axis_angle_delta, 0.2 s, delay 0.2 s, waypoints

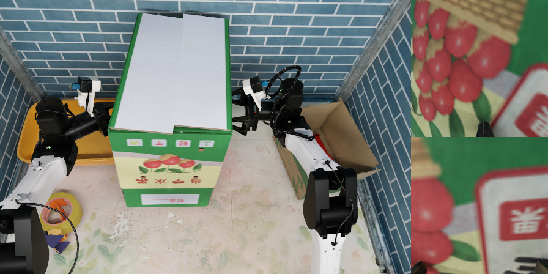R 520 -92 252, 4 100 -2, 99 -4 -14, 93. L 508 186 282, 58 -81 -9, -72 -56 40, 0. Camera -5 5 963, 52 -5 -85, -2 -100 4

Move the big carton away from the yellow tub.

right position: -12.9 3.3 5.0; rotation: 0.12 -0.78 0.62 5.5; gripper: 9.4
left position: -13.1 -2.7 2.0; rotation: -0.07 -0.35 -0.94 10.4; gripper: 0.1
